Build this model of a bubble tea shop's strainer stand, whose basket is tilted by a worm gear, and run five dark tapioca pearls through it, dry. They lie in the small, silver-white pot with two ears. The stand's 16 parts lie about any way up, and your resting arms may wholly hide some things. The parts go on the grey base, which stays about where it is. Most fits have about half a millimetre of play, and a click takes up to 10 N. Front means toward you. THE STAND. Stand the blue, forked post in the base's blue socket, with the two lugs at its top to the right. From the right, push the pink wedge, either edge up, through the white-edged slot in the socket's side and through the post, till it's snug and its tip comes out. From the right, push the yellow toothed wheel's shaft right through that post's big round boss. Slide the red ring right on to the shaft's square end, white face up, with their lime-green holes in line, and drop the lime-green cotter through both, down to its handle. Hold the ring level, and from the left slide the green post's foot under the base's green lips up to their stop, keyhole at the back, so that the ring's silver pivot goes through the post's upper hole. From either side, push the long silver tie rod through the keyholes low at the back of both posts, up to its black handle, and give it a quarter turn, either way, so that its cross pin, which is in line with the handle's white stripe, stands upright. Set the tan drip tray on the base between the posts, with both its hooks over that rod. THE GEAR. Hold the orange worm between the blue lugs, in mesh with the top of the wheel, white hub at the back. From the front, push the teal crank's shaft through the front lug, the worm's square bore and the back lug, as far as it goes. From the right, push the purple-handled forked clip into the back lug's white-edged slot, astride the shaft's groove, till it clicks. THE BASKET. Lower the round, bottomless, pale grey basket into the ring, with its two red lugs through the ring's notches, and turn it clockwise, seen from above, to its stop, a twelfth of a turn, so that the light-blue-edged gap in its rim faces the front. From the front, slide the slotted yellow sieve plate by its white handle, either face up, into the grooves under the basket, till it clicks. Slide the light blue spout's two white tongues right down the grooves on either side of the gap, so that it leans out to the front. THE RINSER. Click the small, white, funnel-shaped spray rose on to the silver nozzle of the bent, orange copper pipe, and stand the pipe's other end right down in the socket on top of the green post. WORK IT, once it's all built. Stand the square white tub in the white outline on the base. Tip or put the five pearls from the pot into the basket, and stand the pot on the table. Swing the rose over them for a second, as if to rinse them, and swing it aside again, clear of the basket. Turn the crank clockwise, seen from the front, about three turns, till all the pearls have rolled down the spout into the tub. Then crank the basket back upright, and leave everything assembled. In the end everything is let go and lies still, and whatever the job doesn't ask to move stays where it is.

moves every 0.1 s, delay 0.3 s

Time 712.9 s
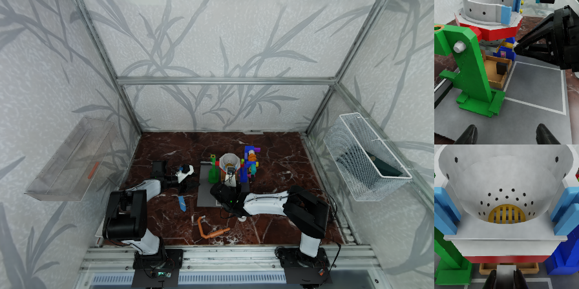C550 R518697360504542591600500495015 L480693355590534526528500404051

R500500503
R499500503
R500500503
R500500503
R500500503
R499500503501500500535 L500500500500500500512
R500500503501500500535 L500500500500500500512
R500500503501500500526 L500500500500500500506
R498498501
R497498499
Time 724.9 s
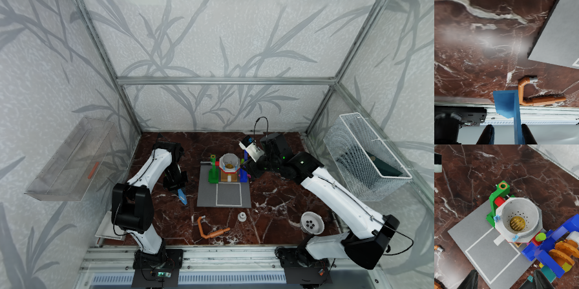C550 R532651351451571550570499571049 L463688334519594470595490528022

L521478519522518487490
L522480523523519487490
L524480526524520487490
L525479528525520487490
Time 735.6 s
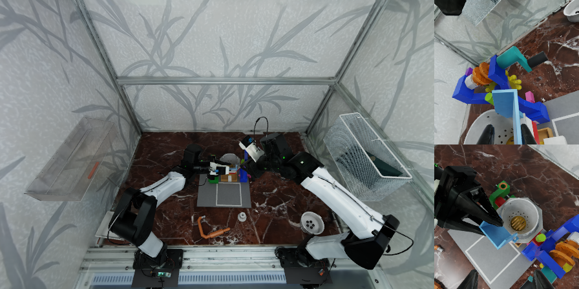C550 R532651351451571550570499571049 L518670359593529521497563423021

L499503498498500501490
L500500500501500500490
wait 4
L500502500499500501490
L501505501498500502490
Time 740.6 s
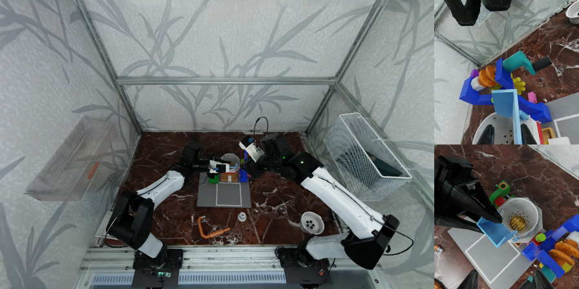C550 R532651351451571550570499571049 L517667359593530522498563423021

L500507501
L500507501
L500507501
L500507501
L500506501
L500503500
hold
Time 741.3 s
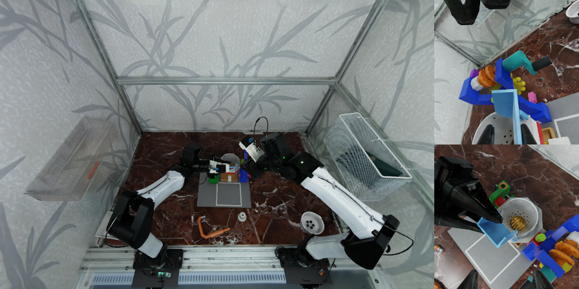C550 R532651351451571550570499571049 L517668359593530522498563422021

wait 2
L500501500501499500490
L500501500502498500490
L500502500
hold
L501499501
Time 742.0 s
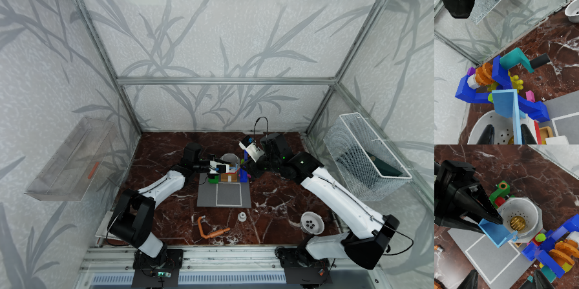C550 R532651351451571550570499571049 L517669359593531521498562421021

hold
L501499501
L500499501
L500500501
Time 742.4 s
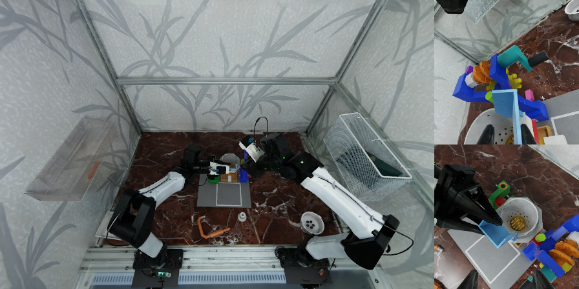C550 R532651351451571550570499571049 L517670359593530522498563422021

L500501501
L500503502
L500504502
L500506502
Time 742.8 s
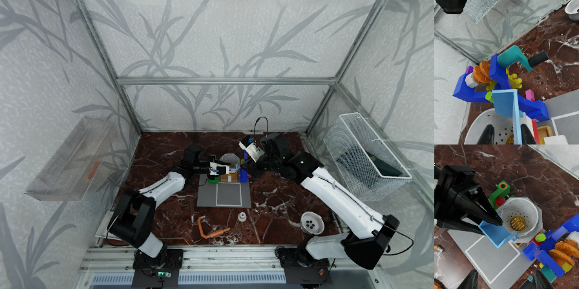C550 R532651351451571550570499571049 L517670359593530522498563423021

L500507502
L500509503
L500511503
L500511503
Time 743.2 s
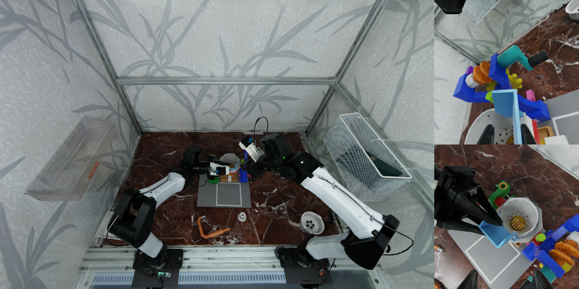C550 R532651351451571550570499571049 L517671359593529523498564423021

L500511503
L500510502
L500509502
L500507502
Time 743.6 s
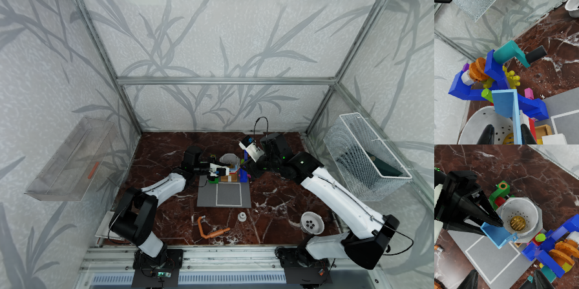C550 R532651351451571550570499571049 L517673359593530523498564423021

L500505502
L500504501
L500504501
L500504501
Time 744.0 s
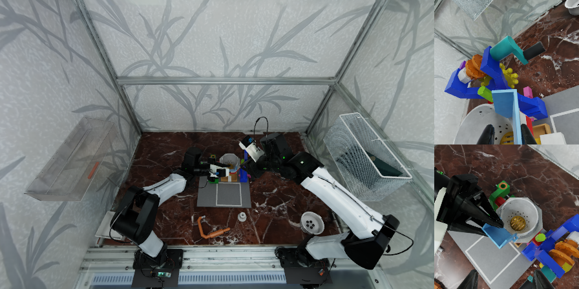C550 R532651351451571550570499571049 L517675359593530523499564423021

L500504502
L500504501
L500504501
L499504501
L499504501
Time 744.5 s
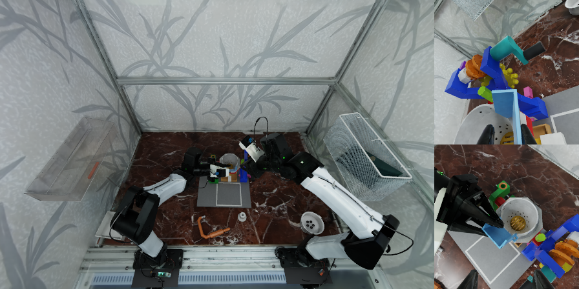C550 R532651351451571550570499571049 L517675359593529523499564423021

L499503501
L499503501
L499503501
L499503501
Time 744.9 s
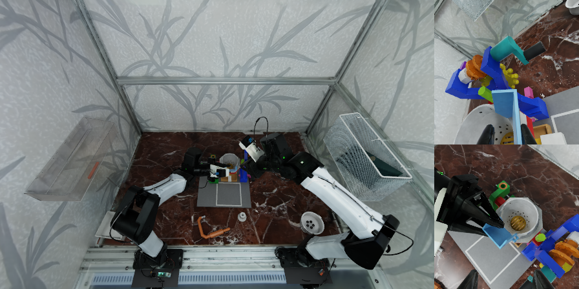C550 R532651351451571550570499571049 L518675359593529523499564424021

L499503501
L500503500
L500503500
L500503500
L500503500
L500503500
R500500500500500500490 L500503500499500501535
R500500500500500500490 L500503500499500501535
R500500500500500500494 L500501500499501500528
L501491498502502498500
L501485499504502497500
L501485499504502497500
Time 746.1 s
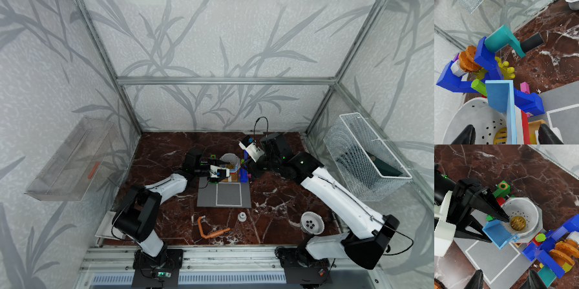C550 R532651351451571550570499571040 L517679360591533524499561421055

L501485499504502497500
L502486498504502497500
L502486499504502497500
L502488499504502498500
L501493500
R497507493494506500500 L492495494500502500500
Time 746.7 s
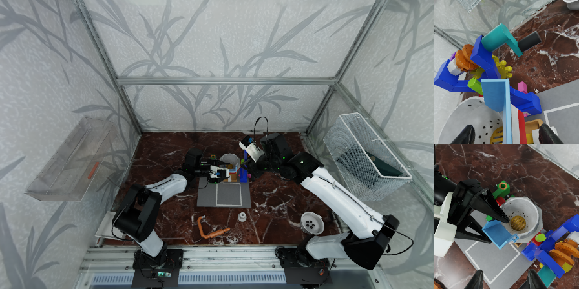C550 R532651351451571550570499571039 L517678360592532523498561421055

R493513487487512500500 L482496489499504500500
R485518476483515500500 L472495487496502501500
R482519471480517499500 L464499487493499502500
R486515473483517499500 L467507487490498503500
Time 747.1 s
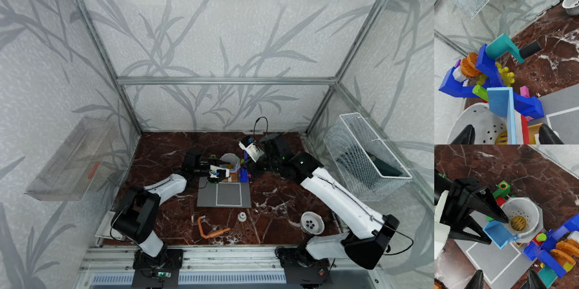C550 R531651350451572550572500570039 L517675358593530522498563422055

R487511473485517499500 L470510490487495504500
R487511471486517498500 L472511495485492504500
R484512467487516498500 L470510498484489504500
R489510474489514498500 L476510498485490504500
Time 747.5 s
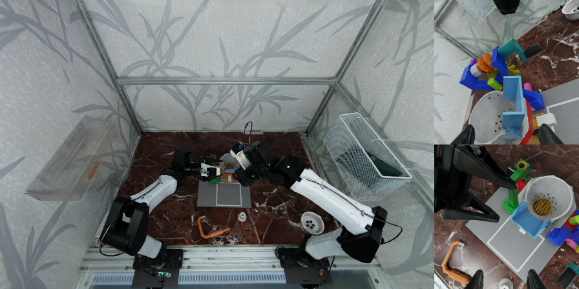C550 R523656341457580542578510562039 L507669357593529523500563422055

R490511475491514497500 L473508499484488503500
R488510475492514497500 L469505500482485503500
R487510475494512496500 L467503502483484503500
R485514474494511496500 L466500500482483503500
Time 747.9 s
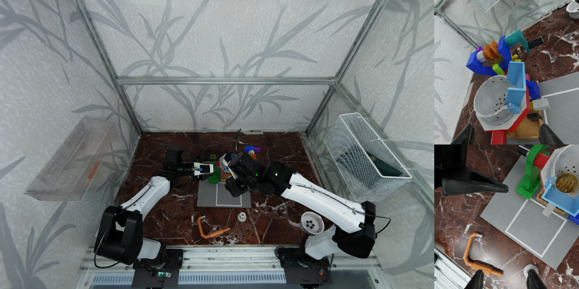C550 R516660330462585537584515552039 L500667357591532528506556417055

R485517476495512495500 L466499498481482502500
R487515481496511496500 L469500498482484502500
R483517483498510497500 L470501495482484502500
R481518486499510498500 L471502493482484501500
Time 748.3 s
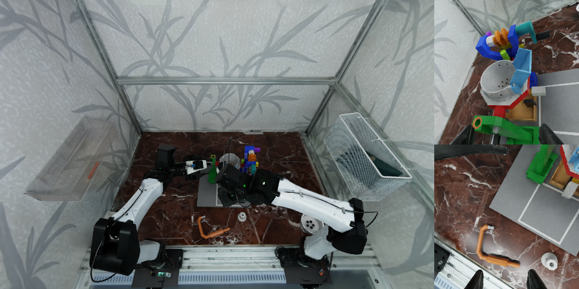C550 R509664321466588534588516545039 L491664356586536536517546413055

R479517488500509498500 L472504492483484501500
R477522489500508498500 L473503491483484501500
R478526491501508498500 L474503490483484501500
R479528492501507497500 L473503490483484500500
